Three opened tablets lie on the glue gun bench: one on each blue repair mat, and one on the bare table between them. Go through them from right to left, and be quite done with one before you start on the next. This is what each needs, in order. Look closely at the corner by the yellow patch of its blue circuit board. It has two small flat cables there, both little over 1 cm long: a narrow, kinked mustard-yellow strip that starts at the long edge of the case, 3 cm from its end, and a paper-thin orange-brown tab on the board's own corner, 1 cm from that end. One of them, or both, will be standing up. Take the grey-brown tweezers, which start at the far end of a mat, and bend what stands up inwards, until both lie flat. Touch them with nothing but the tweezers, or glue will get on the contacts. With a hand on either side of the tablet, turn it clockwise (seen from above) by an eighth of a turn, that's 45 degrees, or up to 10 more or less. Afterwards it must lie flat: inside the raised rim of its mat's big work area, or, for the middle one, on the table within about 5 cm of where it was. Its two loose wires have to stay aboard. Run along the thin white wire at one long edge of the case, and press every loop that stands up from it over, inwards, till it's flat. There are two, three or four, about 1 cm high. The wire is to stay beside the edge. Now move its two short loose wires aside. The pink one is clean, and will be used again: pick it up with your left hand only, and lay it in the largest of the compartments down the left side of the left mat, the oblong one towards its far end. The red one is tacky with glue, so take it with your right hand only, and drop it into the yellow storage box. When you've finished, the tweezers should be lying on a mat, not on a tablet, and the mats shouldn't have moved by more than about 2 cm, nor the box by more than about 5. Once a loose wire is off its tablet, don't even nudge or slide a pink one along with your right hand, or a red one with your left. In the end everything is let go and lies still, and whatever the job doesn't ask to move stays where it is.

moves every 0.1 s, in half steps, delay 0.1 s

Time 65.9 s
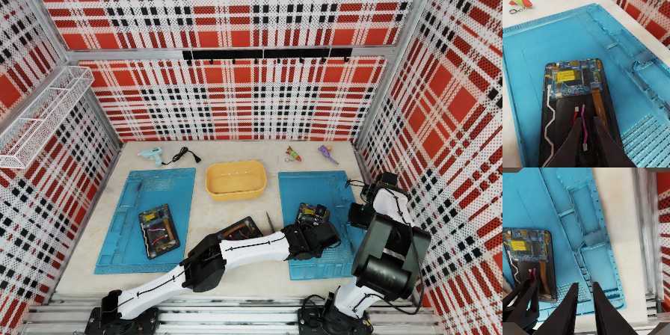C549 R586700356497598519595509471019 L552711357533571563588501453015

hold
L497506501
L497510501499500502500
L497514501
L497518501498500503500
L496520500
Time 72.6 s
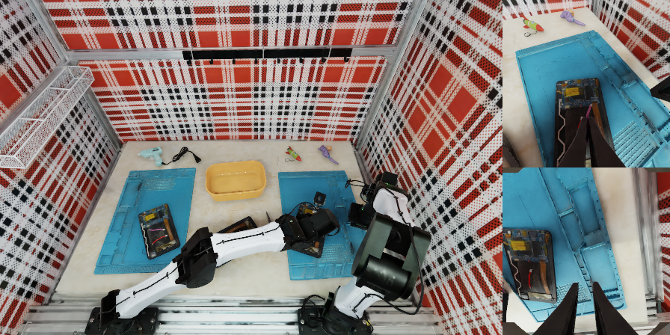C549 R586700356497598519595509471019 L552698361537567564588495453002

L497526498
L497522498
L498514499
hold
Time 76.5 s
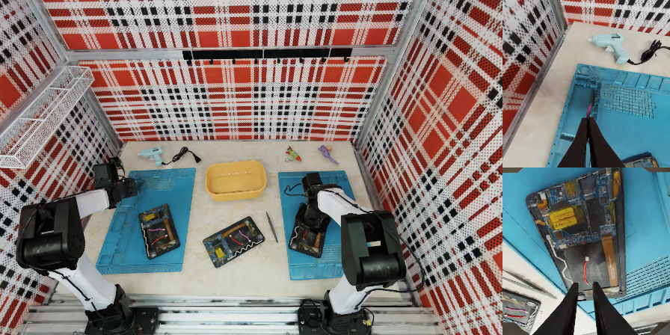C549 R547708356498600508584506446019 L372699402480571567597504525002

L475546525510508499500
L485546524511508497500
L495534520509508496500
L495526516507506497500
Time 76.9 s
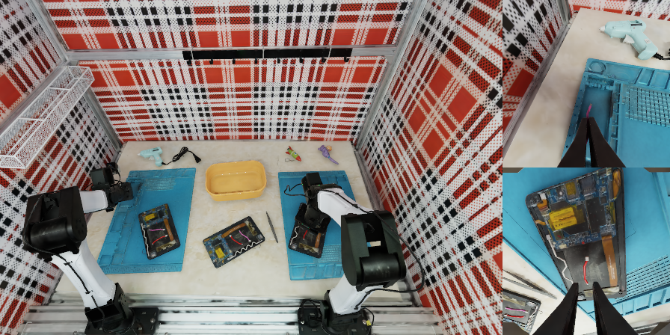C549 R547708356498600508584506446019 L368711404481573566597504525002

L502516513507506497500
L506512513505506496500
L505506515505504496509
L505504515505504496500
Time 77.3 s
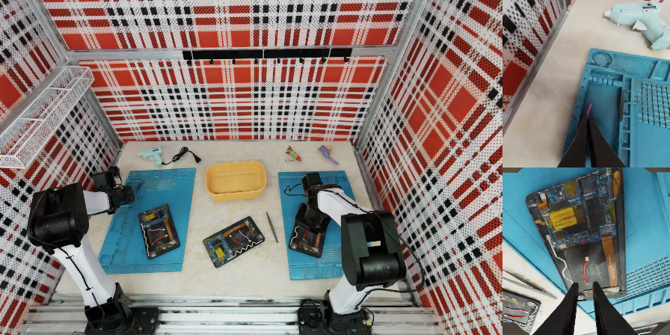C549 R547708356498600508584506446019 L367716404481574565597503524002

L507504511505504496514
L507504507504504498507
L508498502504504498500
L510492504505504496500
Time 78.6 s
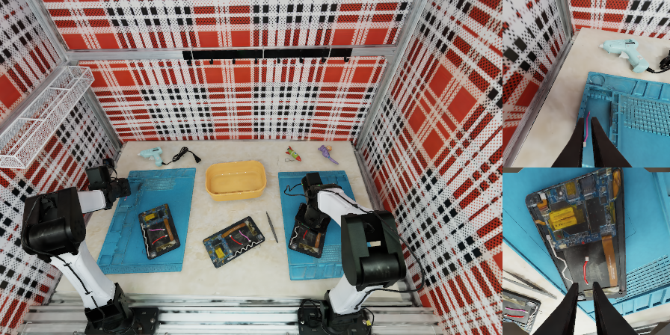C549 R547708356498600508584506446019 L367704406480566572597504524009

L510482492506504499500
L510482492506504499500
L510482492506504499500
L509480496506504499500
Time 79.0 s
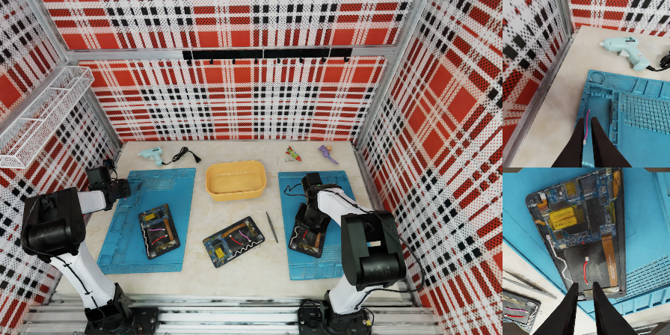C549 R547708356498600508584506446019 L367704405480567572597503524009

L506482501506504499500
L503490502
hold
hold
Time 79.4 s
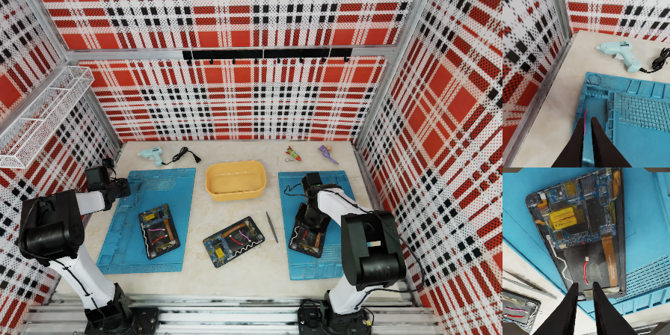C549 R547708356498600508584506446019 L368702405482566573597502522009

hold
hold
hold
hold
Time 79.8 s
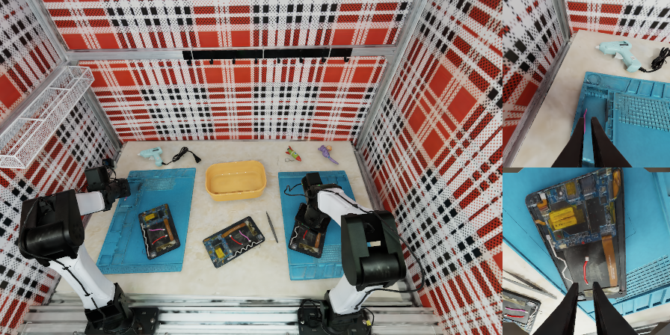C549 R547708356498600508584506446019 L368701405482565574597502522009

hold
R497504501
R497508501498498499500
R496520500496498500500
R494528501491500499500
R496530502491500499500
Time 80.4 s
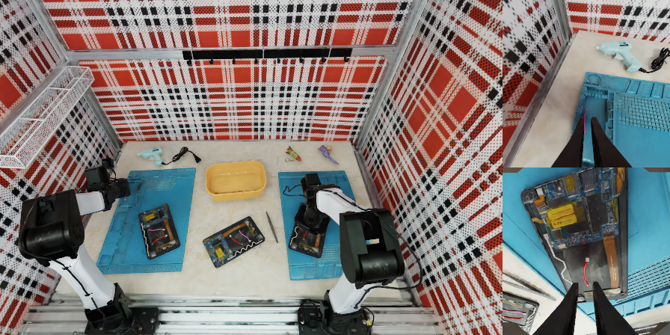C549 R546710356499600506584505446019 L368701405482565574597502522009

R497526505492500498500
R496518510496502500500
R497514512496502500500
R499512513
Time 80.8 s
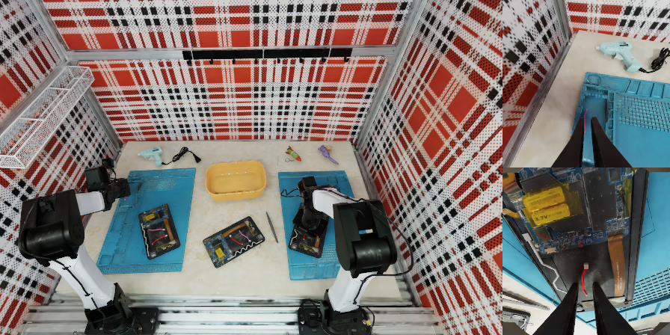C549 R546715355499600500584500446019 L368701405482565574597502522009

R500518512496502500500
R501516510
R501514510500502500500
R499514509
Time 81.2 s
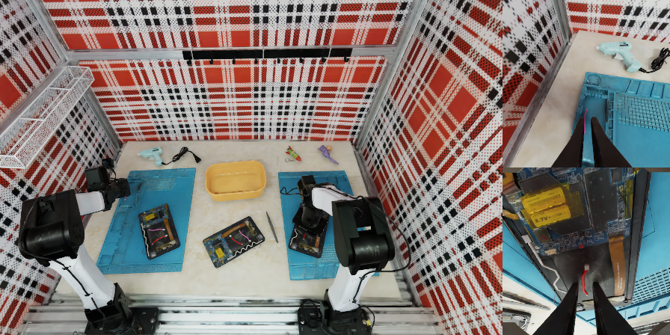C549 R546715355500600497584499446019 L368701405482565574597502522009

R499512509
R501512510503502499495
R501512510503502499495
R501512510503502499495
R503512507503502499495
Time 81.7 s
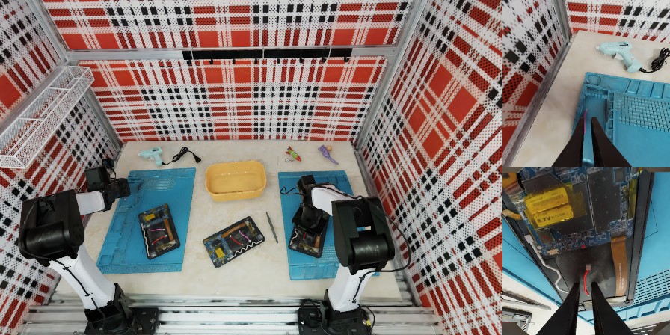C549 R545715356499600498584500447014 L368701405482565574597502522009

R503512507501502498495
R506512506502502497495
R507512504502502497495
R505512503499502497495
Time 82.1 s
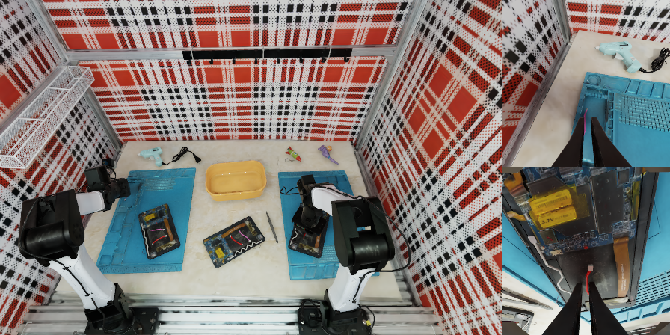C549 R545715356498600499584501446005 L368701405482565574597502522009

R506512501499502497495
R506512501
R504512500
R504512500
R504512500
R504508500501502498508
R504504500
R504492500506502499500
R504478500510502499500
R504460500517502499500
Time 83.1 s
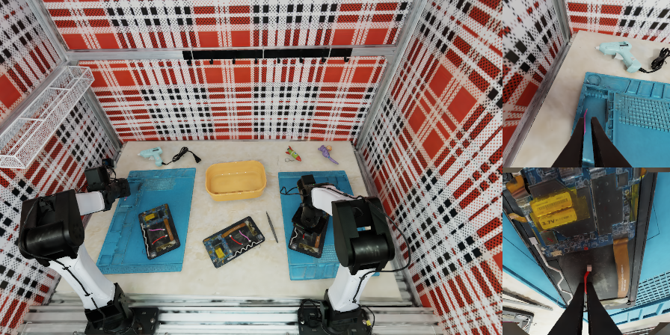C549 R545715356498600500584501446002 L368701405482565574597502522009

R505442503523502500500
R495432509523502500500
R486434508521502501500
R481454500512500500500
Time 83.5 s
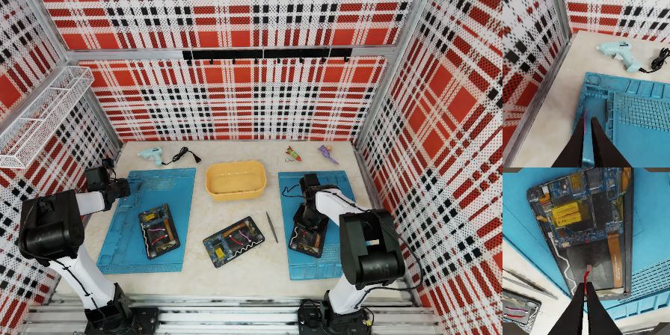C549 R545708357497600509584507447002 L368701405482565574597502522009

R482466498506502499500
R490474501
R497476505506504499500
R503476511506504499500
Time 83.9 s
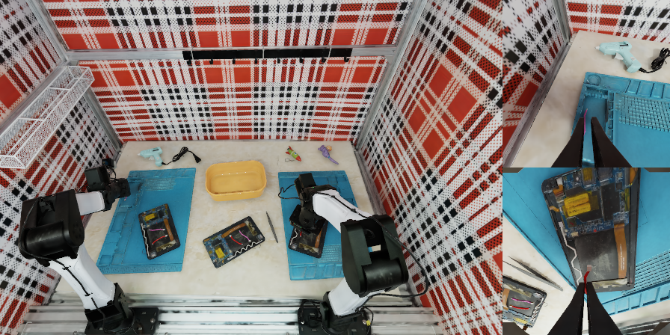C549 R541706355497599510585508447002 L368701405482565574597502522009

R503476514508504498500
R503476514508502498500
R503476514508502498500
R503478511507502500500
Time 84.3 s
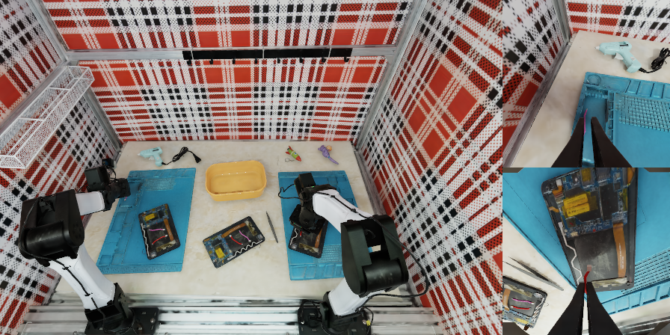C549 R542705356498599511584508447002 L368701405482565574597502522009

R500486507
R502494501
hold
hold
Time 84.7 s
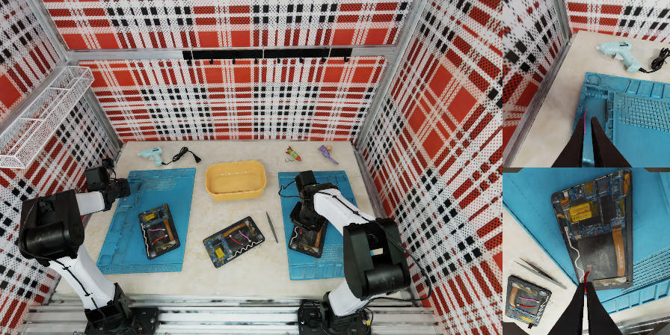C549 R542703356498599513584509446002 L368701405482565574597502522009

hold
hold
R495484509501496498500 L512498484494498499500
R488468516502492497500 L524496468488496497500
R465440542506478494500 L552484427470494491500
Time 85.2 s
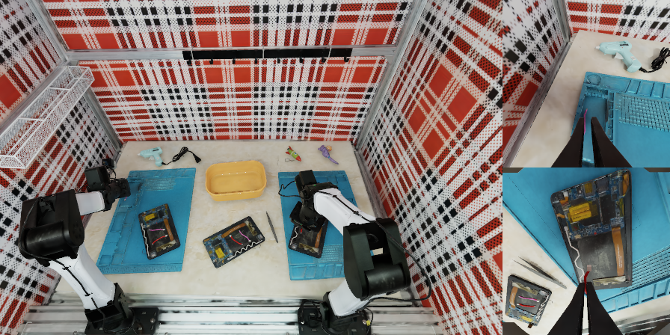C549 R542702357498599514584509447002 L368702404482566573597502522009

R445426558510466492500 L578464393458492488500
R421444578510448487500 L597446369448490485500
R408476592510438483500 L602450349438488483500
R400506601510428480500 L598466333430484480500
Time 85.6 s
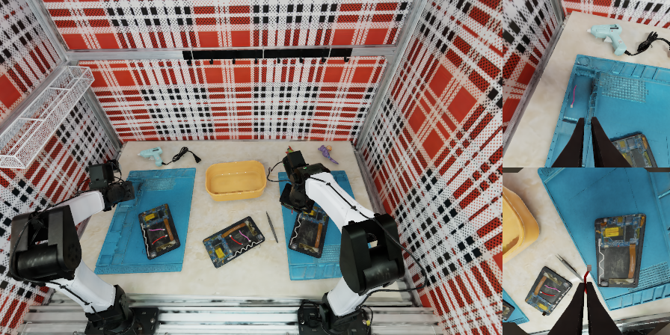C549 R529687372497597525594511467002 L382694389485580558597501523009

R397514610514424481500 L595468326425482480500
R395510621521422485500 L584480333429482482500
R390504629528420489500 L575490344434482485500
R388508628529422492500 L549502378450484490495
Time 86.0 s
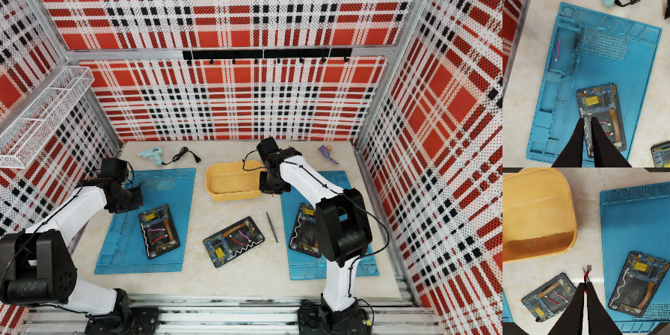C549 R512687390493595532600506504002 L397690370492595531596499527009

R388514624528422493500 L532506407464486494495
R406536599521434496500 L514496443480490497495
R423558575513444498500 L506492464488492500500
R449586541499462497500 L504490474493496500500
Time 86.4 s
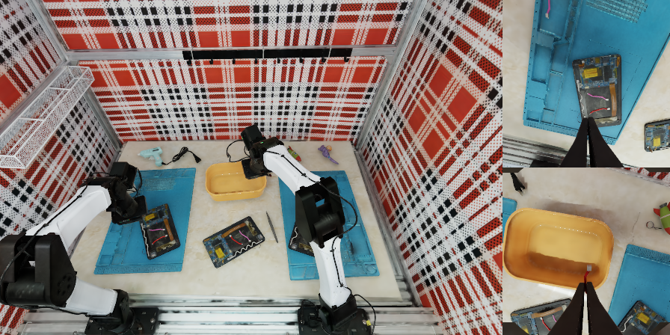C549 R499687407486591540595501532002 L401692361493598518595501531000

R463602526493474496500 L504490479496498500500
R473596514490482496514 L504490482496498500508
R477584507491488499506 L504490482
R479552508496490502509 L504490486
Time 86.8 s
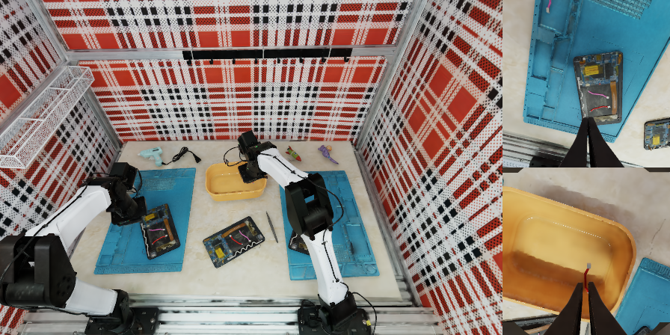C549 R496701410486593533591498542011 L401692359493599515595501532000

R479526508500492504500 L502492492
R479490508505492508506 L501494498
R480464506507492507500 L501496503
R481430505511492509500 L500496504
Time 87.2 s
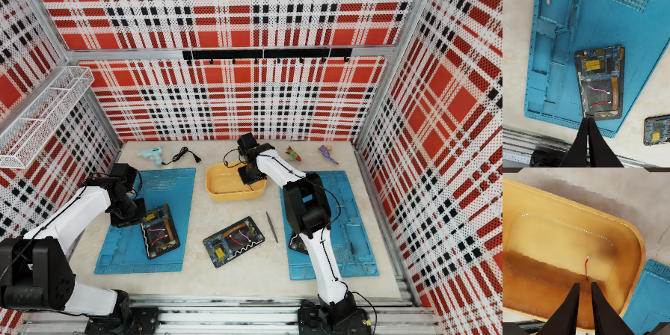C549 R496701410486593534590499543016 L401692357493599513595502532000

R482394503513494510500 L500496507
R493380481516496512500 L500496504
R504382460519498514500 L500496504
R523432420518504513500
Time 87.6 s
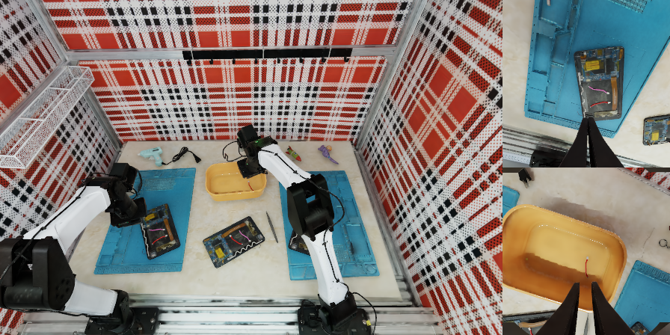C549 R496689410483591539590499543016 L401691358493599514595502532000

R531480404516508512500
R536526395518512513500
R536540403524514515500
R539542402530516516505
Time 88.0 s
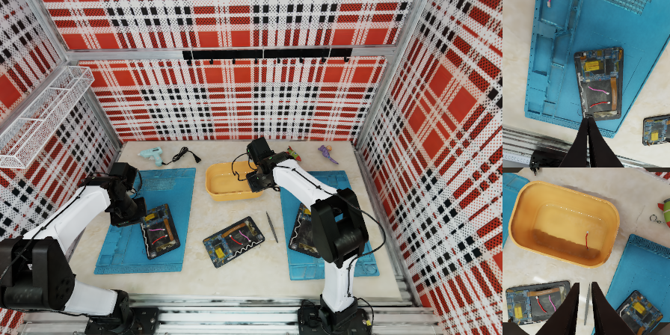C549 R505687389482589542592500539016 L401691358493599514595502532000

R540532405536518518505
R532530421538518519500
R528534435535518519500
R517542466530514516500
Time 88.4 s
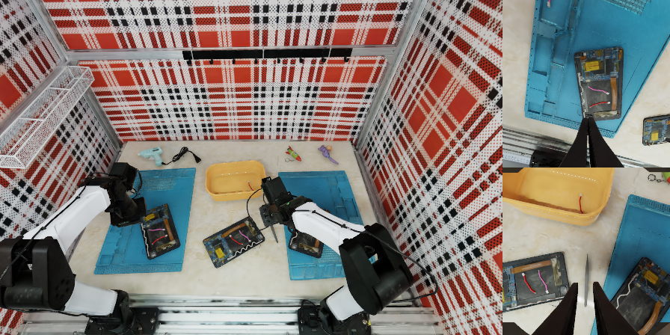C549 R516698365483584552595499531020 L401691358493599514595502532000

R509550482524512515500
R497538501520508513500
R493524507519506512500
R489508514515502509500
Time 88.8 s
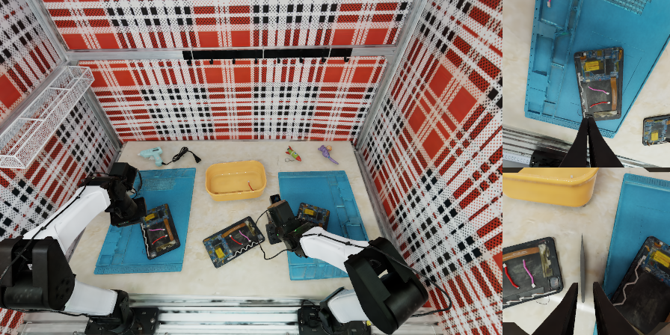C549 R519706360483580558596500527020 L401691358493599514595502532000

R489502514512502507500
R489504510507500504500
R492508505
R494512501
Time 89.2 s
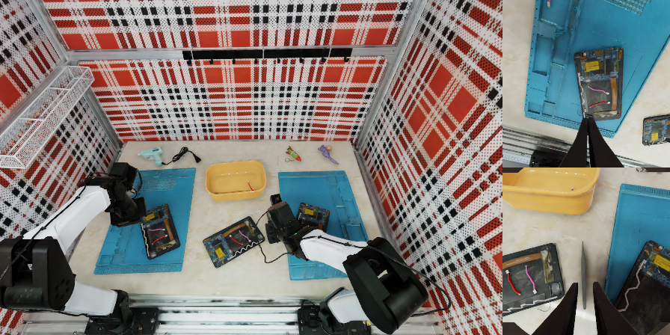C549 R518705362482577562597501526020 L401691358493599514595502532000

R494510501
R496510500
R498506499
hold
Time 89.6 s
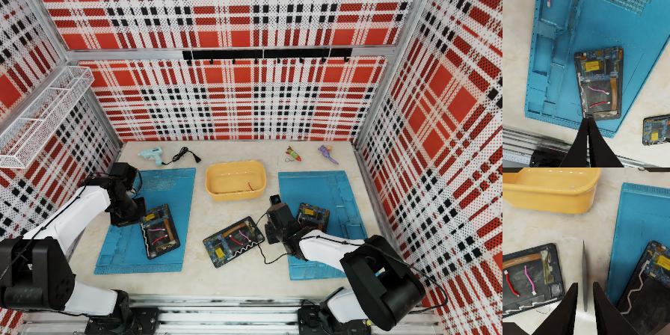C549 R517706362482576562596502526020 L401691358493599514595502532000

hold
hold
hold
hold
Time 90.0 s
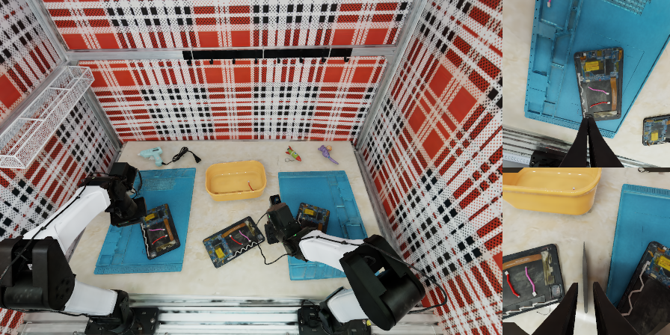C549 R517706362481576562596502526020 L401691358493599515595501532000

R500508500
R498516503495498497500
R495530509491496495500
R493536515489494495500
R489528521490494496500
R485514524494494499500
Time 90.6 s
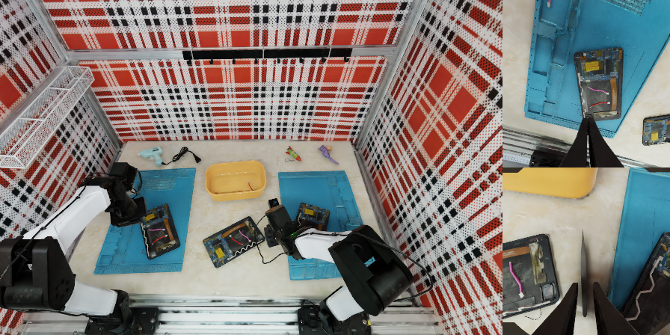C549 R517715361484582555596500527020 L401691358493599515595501532000

R486508522
R490508517497496501500
R494510513496496500495
R499514506493498496495
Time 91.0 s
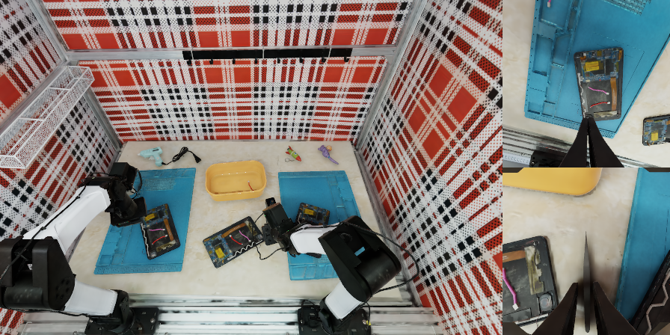C549 R515716364484582555596500528020 L401691358493599515595501532000

R503514499493498496487
R505514496493498496490
R507514493491498495500
R507514493491498495500
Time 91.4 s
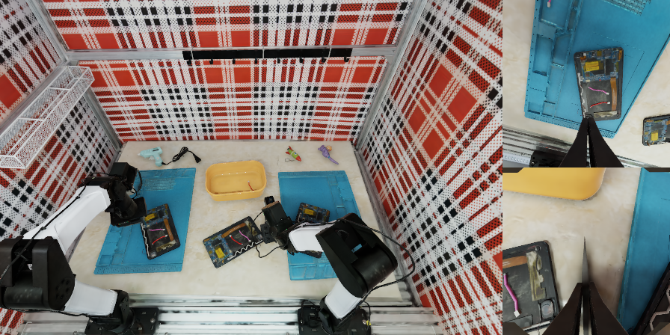C549 R514716365483581556596501528008 L401691358493599515595501532000

R507514493491498495500
R508514491491498495500
R508514491491498495492
R509512489491498495492
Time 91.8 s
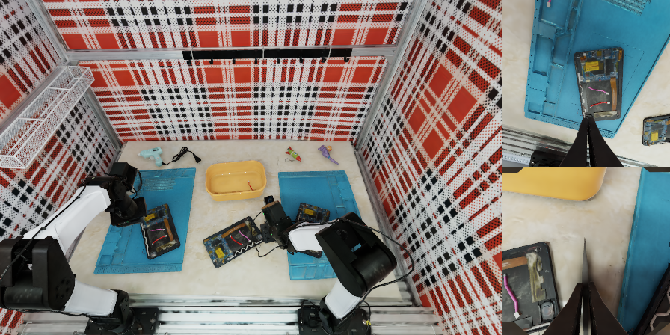C549 R514716365483581556596500529008 L401691358493599515595501532000

R509510489493498496492
R510508487495498497492
R507492488500500500492
R508476486503500502493
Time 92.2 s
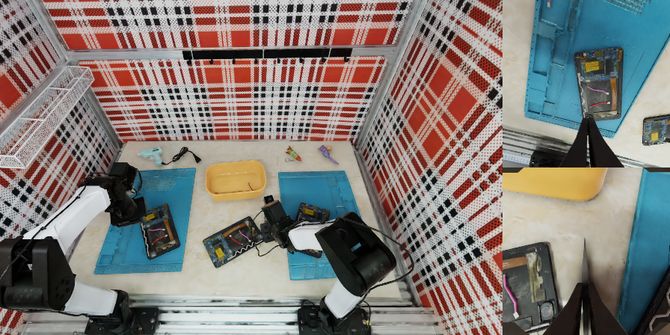C549 R514716366483582555596500529008 L401691358493599515595501532000

R508454486510500506493
R505434491518500509493
R485424498517484510493
R468426499513470510493
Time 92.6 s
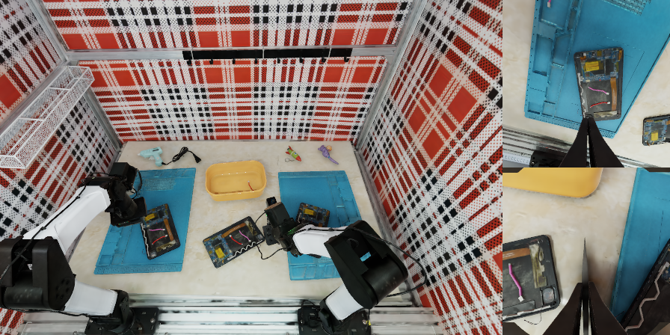C549 R516712362482581556595500530008 L401691358493599515595501532000

R443442486501442503493
R422450478493422496493
R406450473489406491493
R404456462487398487493
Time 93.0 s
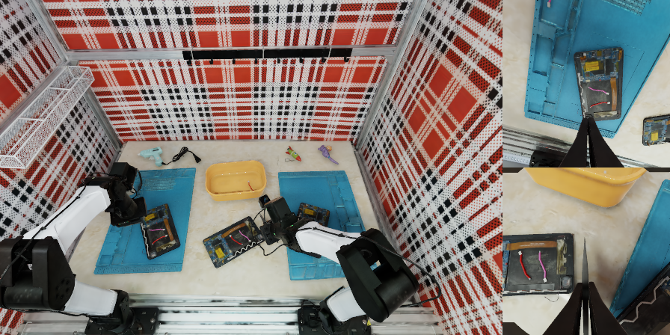C549 R509705361469584545582500557007 L401691358493599515595501532000

R405468448484392481493
R408474439483390478493
R412472437487390475493
R417472437491392473493
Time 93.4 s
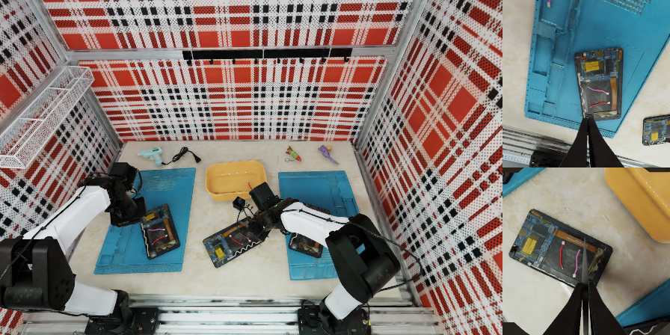C549 R494702356463591518543500590007 L401691358493599515595501532000

R422472436493392472493
R427474436496392469493
R433480437498394468493
R438486441501396468493
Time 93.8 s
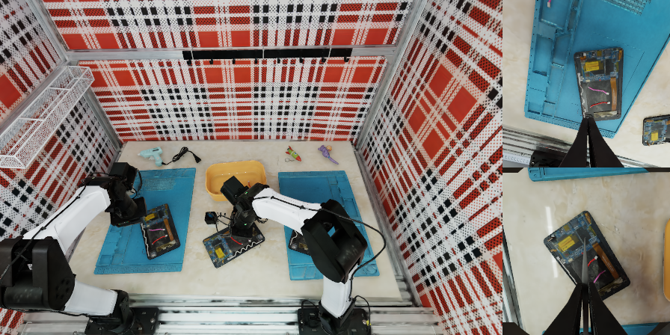C549 R478699349474596498490500599007 L401691358493599515595501532000

R458494450504414474493
R476498462504432479493
R496496476504460486493
R502492489504478493493
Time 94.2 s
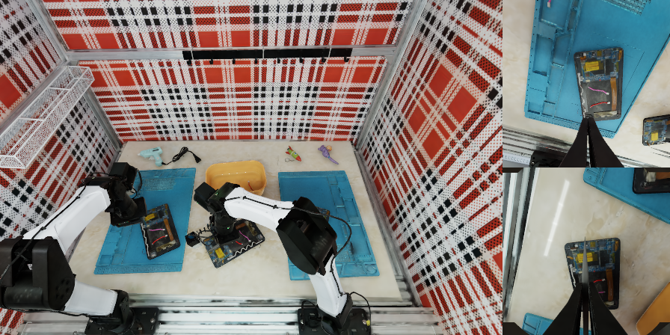C549 R471700342488599491454503589007 L401691358493599515595501532000

R500488496504488498493
R496486495503492502493
R493486496503496502493
R492486498
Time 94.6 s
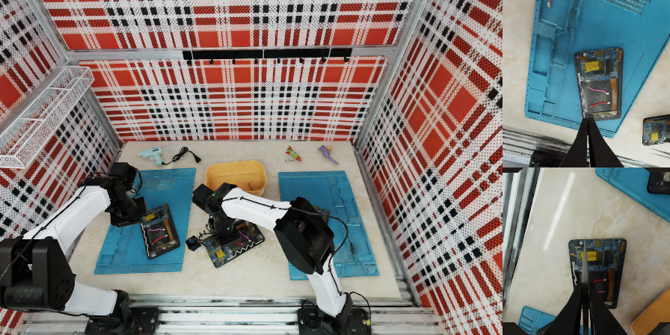C549 R472700342490599491451503587007 L401691358493599515595501532000

R492486498
R494488499
R496488500
R497490501
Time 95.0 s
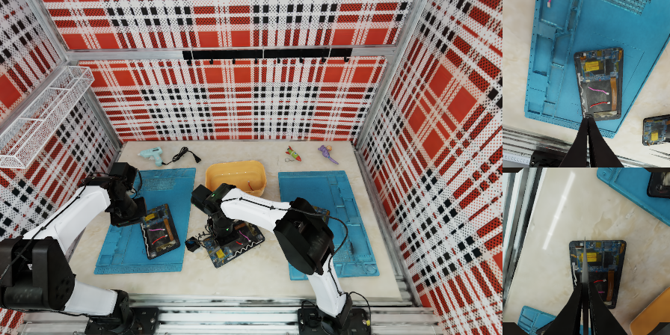C549 R472700342490599491450503587007 L401691358493599515595501532000

R497490501
R497490501
R499490502
R499492502
R499494502
hold
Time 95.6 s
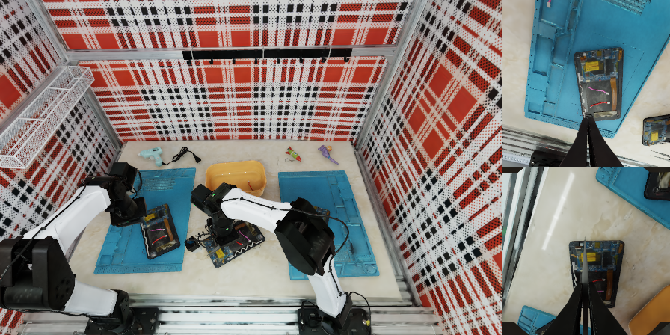C549 R471699342489599492450502587007 L401691358493599515595501532000

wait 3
R502504497
R505508496
R511516490
R514526485498498499493
R516536486
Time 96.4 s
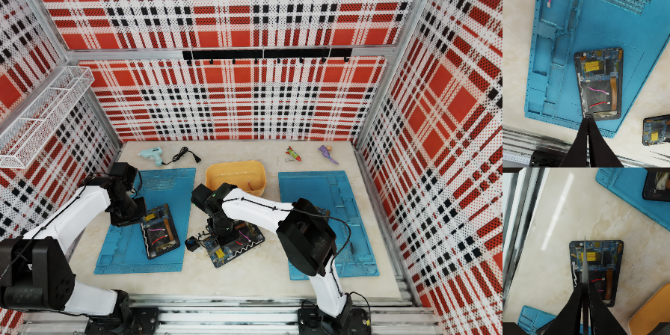C549 R472699341489599492450502587007 L401691358493599515595501532000

R512538491
R508534495
R506526499
R501516503
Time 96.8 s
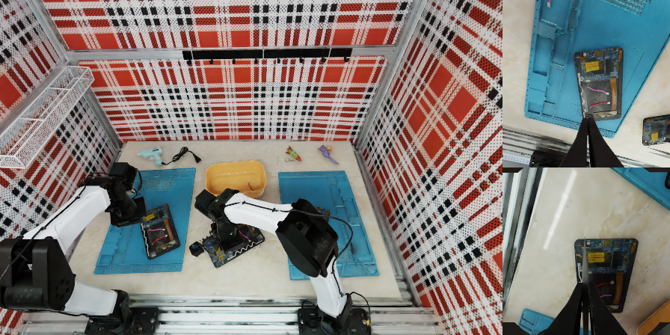C549 R474704339490599491450503586007 L401691358493599515595501532000

R501512503
R502510501
R503510499
R506510499
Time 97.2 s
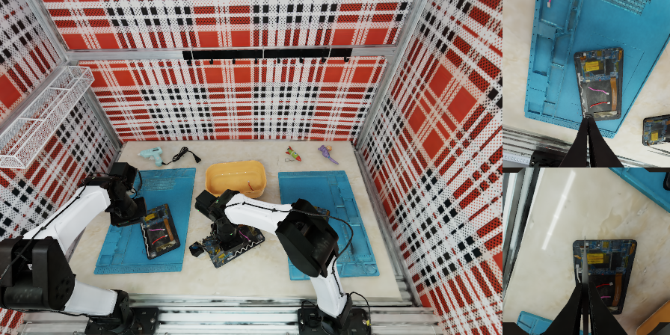C549 R474704340489599492450502586007 L401691358493599515595501532000

R506510499
R504508500
R502504501
hold
